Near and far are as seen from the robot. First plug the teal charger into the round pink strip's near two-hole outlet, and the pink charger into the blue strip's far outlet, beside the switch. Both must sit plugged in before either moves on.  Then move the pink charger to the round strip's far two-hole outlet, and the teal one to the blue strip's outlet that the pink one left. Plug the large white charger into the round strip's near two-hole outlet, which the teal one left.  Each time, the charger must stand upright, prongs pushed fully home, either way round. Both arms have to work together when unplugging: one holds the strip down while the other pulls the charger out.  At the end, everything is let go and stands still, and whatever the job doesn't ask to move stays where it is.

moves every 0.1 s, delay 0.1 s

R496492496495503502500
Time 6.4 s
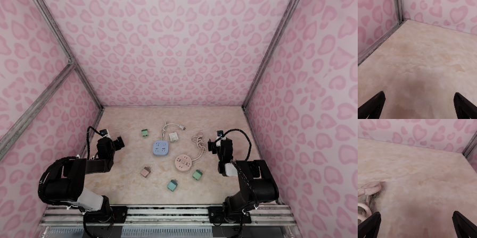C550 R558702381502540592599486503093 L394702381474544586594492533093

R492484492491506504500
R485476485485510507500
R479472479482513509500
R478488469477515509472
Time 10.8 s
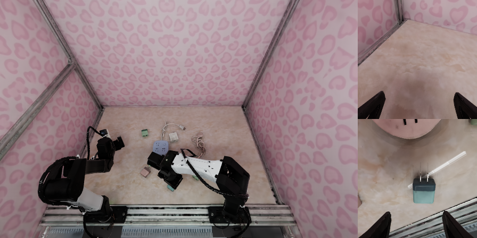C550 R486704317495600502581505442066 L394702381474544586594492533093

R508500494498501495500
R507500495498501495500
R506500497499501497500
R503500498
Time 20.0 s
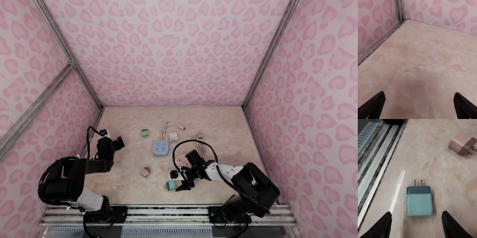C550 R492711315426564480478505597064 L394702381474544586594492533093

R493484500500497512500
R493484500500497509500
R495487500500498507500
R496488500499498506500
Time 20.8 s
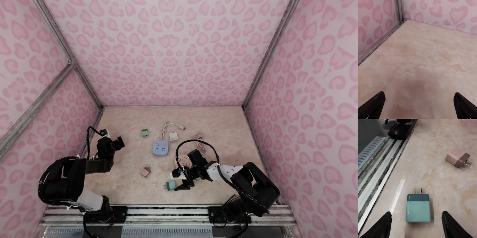C550 R490708315419554477475503597064 L394702381474544586594492533093

R499495502
R499496502
R499497503
R499497502
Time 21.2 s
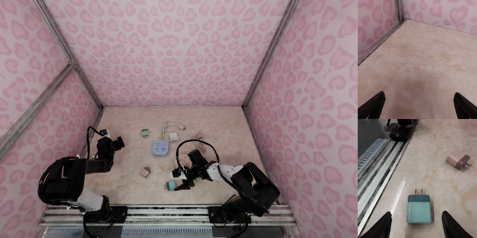C550 R490708315419554477475503597064 L394702381474544586594492533093

R499497502
R499498501
hold
hold
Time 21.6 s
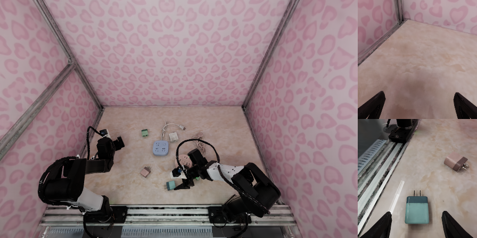C550 R490707315418553477475502597064 L394702381474544586594492533093

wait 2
R499509500
R497516499
R495522499
R495526497
R496525495
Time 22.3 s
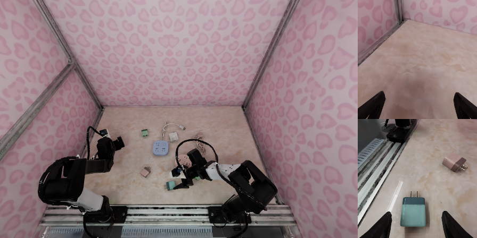C550 R488710316418552477474501597064 L394702381474544586594492533093

R498518497
R498516498
R499517498499502498500
R499520496498502497500
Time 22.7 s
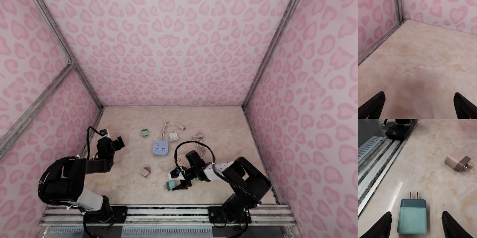C550 R487712316417552478473499596064 L394702381474544586594492533093

R501520495497502496500
R500518496498502497500
R500518496498502497500
R502517496498502497500
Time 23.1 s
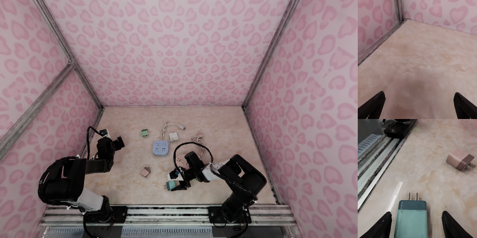C550 R485714316417551478473499596064 L394702381474544586594492533093

R503515496498502496500
R504512496498502497500
R504512496497502496500
R504512495497502496500
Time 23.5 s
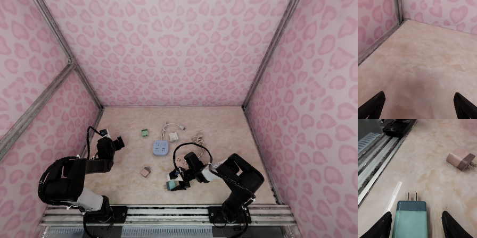C550 R485715316417551478474498596064 L394702381474544586594492533093

R504512495497502496500
R504511495497502497500
R503507498
R501503500
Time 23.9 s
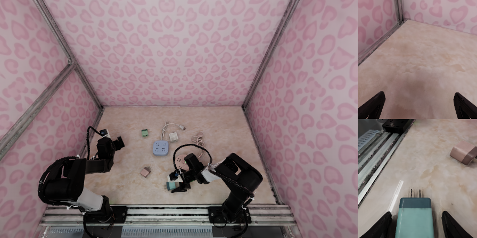C550 R486718315418553478475502597064 L394702381474544586594492533093

hold
hold
hold
hold
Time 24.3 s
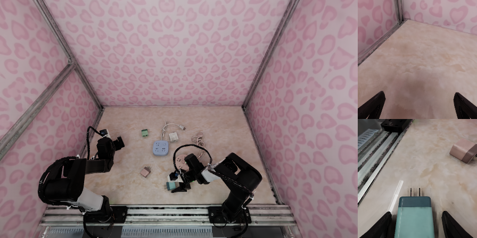C550 R486718315418553478476502597064 L394702381474544586594492533093

hold
R500500499500499500460
R500499499500499500460
R500499499500500500460
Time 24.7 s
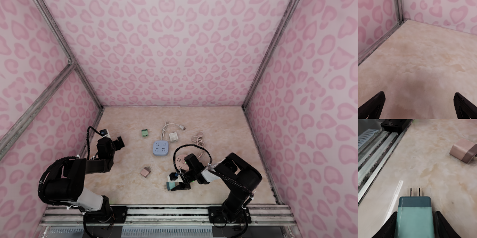C550 R486718315418553478476502597042 L394702381474544586594492533093

R500498499500500500462
R501493501504497495462
R502488502507495491462
R504480505511492486490
